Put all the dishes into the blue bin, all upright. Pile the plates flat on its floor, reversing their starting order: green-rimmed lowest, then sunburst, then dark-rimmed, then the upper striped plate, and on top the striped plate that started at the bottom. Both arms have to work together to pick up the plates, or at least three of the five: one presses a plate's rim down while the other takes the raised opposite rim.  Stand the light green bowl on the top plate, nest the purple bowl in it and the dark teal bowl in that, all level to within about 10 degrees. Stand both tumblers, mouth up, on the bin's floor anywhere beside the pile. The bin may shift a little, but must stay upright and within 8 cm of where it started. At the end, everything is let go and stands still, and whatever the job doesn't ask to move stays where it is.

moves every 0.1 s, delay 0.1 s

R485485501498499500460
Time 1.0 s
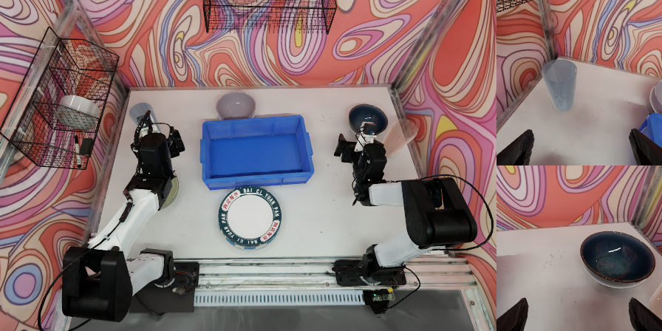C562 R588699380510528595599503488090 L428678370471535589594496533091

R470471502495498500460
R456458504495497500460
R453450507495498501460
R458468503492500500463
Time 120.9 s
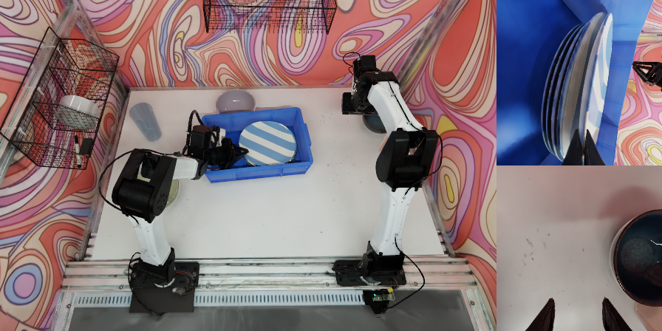C562 R591699406515592537598490486041 L497711374582543538538410519004

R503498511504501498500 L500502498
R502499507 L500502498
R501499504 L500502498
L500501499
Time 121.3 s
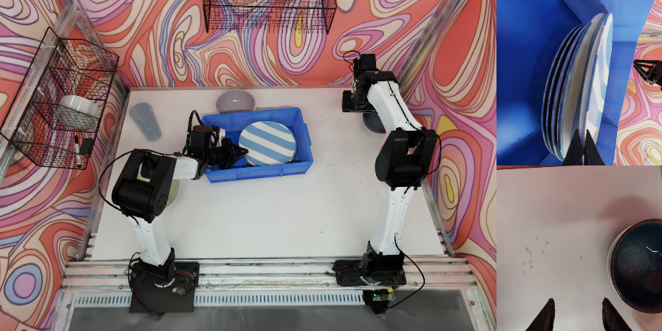C562 R592698409517590540598488485041 L497711373582543538538410520004

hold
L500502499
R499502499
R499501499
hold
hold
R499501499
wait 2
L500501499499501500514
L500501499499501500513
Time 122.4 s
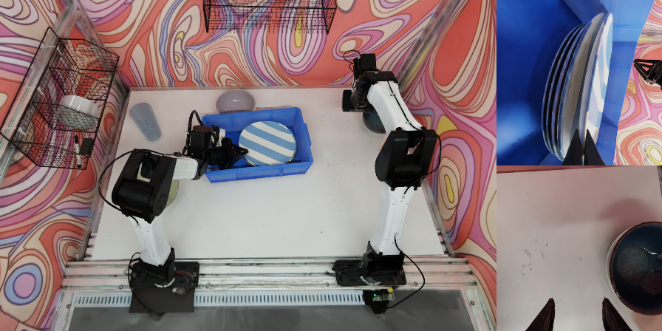C562 R592698410517590541598488484041 L497711373582543538538410520004

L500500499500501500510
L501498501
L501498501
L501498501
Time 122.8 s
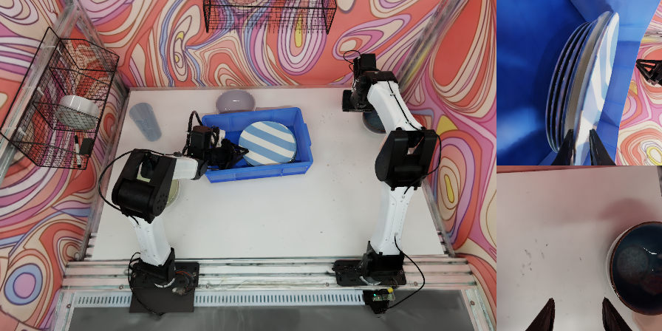C562 R592698410517590541598488484041 L496712373582544537539410521015

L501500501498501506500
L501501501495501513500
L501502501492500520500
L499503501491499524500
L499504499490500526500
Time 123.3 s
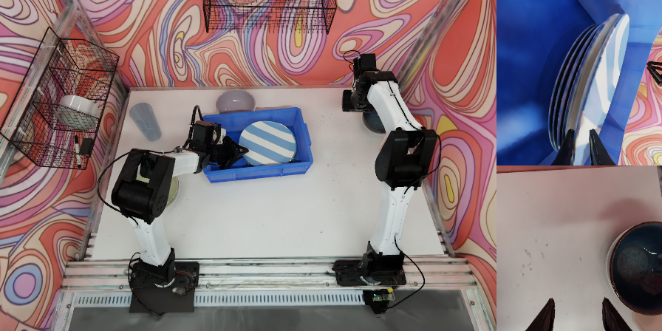C562 R592698410517590541598488484041 L496712374577555534548416527015

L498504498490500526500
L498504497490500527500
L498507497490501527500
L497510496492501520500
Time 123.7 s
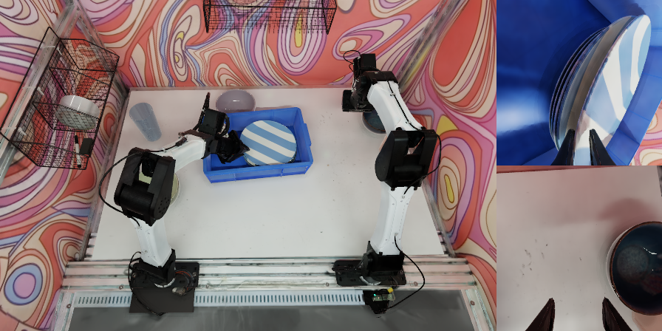C562 R592698410517590541598488484041 L496711374561574528566433534015

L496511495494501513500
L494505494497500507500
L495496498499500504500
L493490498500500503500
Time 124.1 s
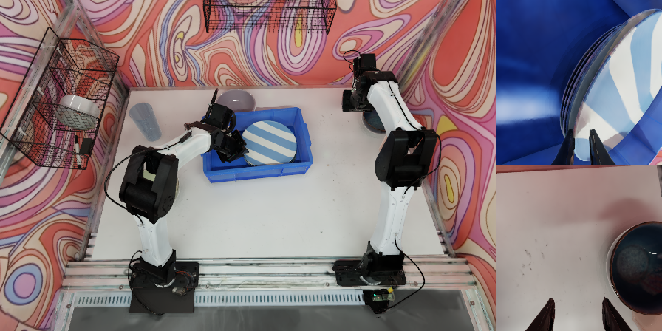C562 R592698410517590541598488484041 L495712373552582522574443537015

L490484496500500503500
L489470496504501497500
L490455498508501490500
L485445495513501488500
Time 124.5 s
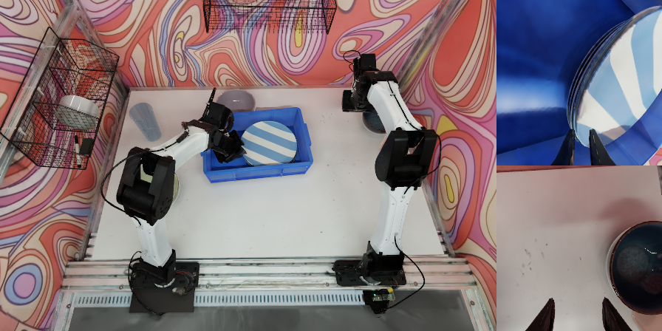C562 R592698409517590541598488484041 L492709371552583522574444538015

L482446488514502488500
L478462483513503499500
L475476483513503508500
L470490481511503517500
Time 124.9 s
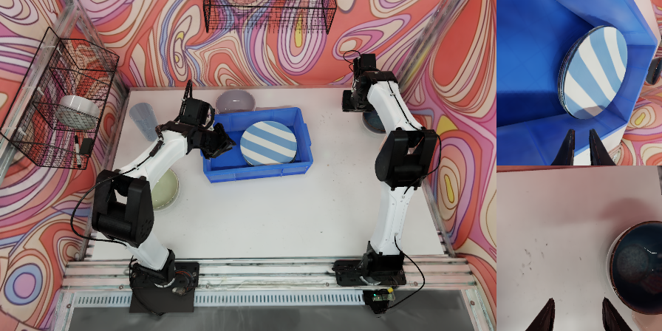C562 R592698409517590541598488484041 L484692369557575533569434530015

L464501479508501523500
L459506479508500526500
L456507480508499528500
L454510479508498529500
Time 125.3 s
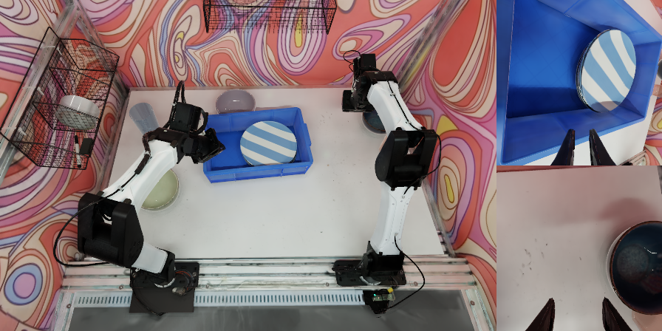C562 R592698409517590541598488484041 L475690362545580540580444523015

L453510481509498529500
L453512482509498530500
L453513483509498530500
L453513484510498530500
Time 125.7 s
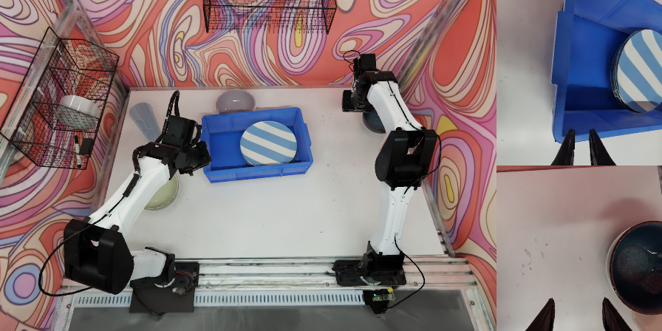C562 R592698409517590541598488484041 L463692355524585547591464519015

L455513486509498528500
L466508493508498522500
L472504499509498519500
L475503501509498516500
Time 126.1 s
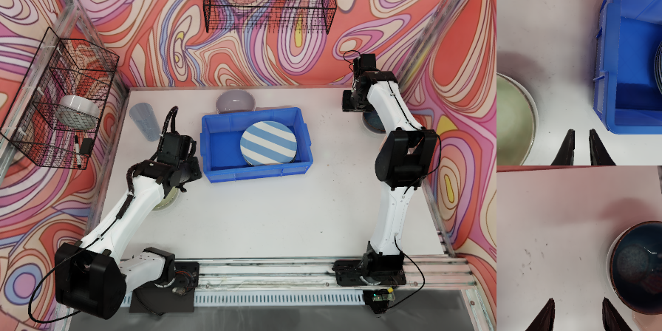C562 R592698409517590541598488484041 L452696348504586551597484518015

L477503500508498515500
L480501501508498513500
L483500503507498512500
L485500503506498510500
